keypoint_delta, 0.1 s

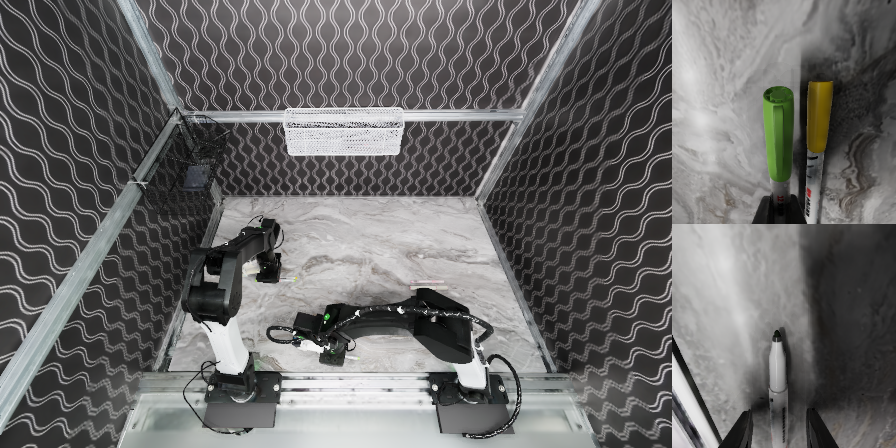R -12 880 226, -2 100 0, 14 0 99, 32. L -219 861 459, 0 100 0, 2 0 100, 9. Camera 899, 0 77 63, 100 1 0

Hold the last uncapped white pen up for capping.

R501501499505500505503500496 L501501500499501490499501509
